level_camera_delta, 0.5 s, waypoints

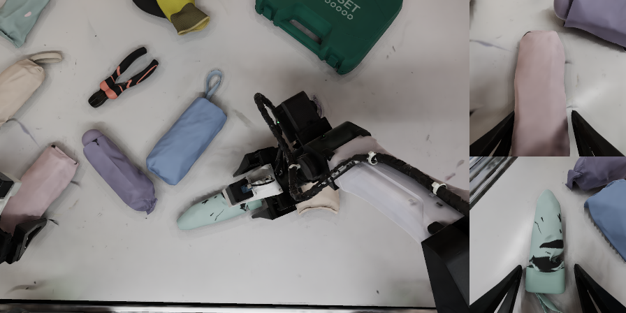R 26 716 85, -62 74 -25, -38 -1 92, 77. L -380 710 49, 34 83 45, 84 -4 -54, 75. Camera 737, 0 98 21, 100 0 0

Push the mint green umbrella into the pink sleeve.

R501506499499500499499 L495508504502500503501
